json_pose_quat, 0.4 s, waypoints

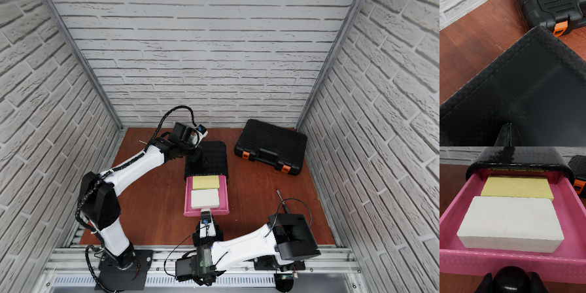R 117 -17 156, 93 11 -35, 13 -99 1, 31. L 412 27 201, 52 -44 -73, -65 -76 -1, 0. Camera -116 -56 882, 63 -1 -78, 0 -100 1
{"right": {"position": [0.117, -0.017, 0.156], "rotation": [0.031, -0.820, -0.056, -0.568], "gripper": 0.031}, "left": {"position": [0.412, 0.027, 0.201], "rotation": [0.123, 0.873, -0.322, 0.345], "gripper": 0.000}}

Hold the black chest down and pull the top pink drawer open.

{"right": {"position": [0.101, -0.018, 0.155], "rotation": [0.031, -0.820, -0.050, -0.570], "gripper": 0.023}, "left": {"position": [0.405, 0.034, 0.182], "rotation": [0.115, 0.886, -0.321, 0.315]}}
